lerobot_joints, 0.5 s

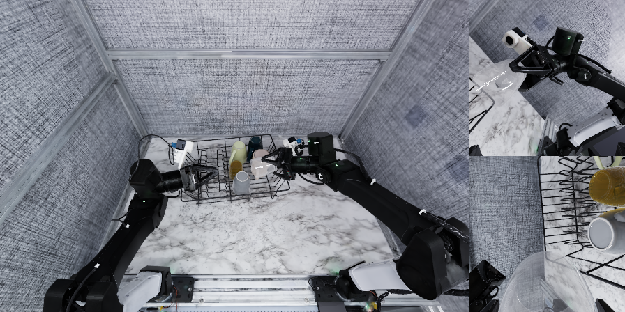R joints 19 86 66 -15 -46 57, 347 -57 258, 32 86 -41, -2 -42 -91, 65. L joints -2 66 38 35 72 -57, 268 128 328, 25 -97 3, -64 -14 76, 95. Camera -61 65 795, 64 0 -77, 0 -100 0
{"right_j1.pos": 18.5, "right_j2.pos": 86.1, "right_j3.pos": 66.0, "right_j4.pos": -14.5, "right_j5.pos": -45.7, "right_j6.pos": 57.2, "right_grip.pos": 68, "left_j1.pos": -2.2, "left_j2.pos": 66.0, "left_j3.pos": 38.0, "left_j4.pos": 35.4, "left_j5.pos": 72.3, "left_j6.pos": -57.1, "left_grip.pos": 99}

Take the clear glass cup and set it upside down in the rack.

{"right_j1.pos": 19.8, "right_j2.pos": 95.3, "right_j3.pos": 84.3, "right_j4.pos": -44.5, "right_j5.pos": -27.1, "right_j6.pos": 32.5, "right_grip.pos": 25, "left_j1.pos": -2.6, "left_j2.pos": 66.2, "left_j3.pos": 36.5, "left_j4.pos": 32.2, "left_j5.pos": 73.3, "left_j6.pos": -58.0, "left_grip.pos": 100}
